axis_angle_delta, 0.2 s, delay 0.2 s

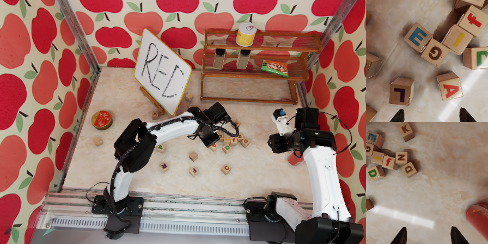R 230 -302 180, 40 12 -91, 27 -96 0, 48. L 291 -57 77, 20 -23 -95, -82 -56 -3, 55. Camera -149 27 955, 50 3 -86, 5 -100 -1

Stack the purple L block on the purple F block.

right position: 0.0 0.0 0.0; rotation: -0.12 -0.99 0.01 0.1; gripper: 4.8
left position: 2.9 1.4 0.8; rotation: -0.42 0.03 -0.91 6.0; gripper: 5.5
